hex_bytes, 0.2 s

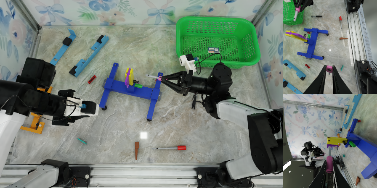R 80 636 326, -98 3 20, 5 99 9, 15. L -182 594 189, 55 83 8, -10 16 -98, 17. Camera 844, -1 92 39, 100 1 0

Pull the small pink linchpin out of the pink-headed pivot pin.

7FC7FE800800800800FFF7517D486F7ED74A800FFF
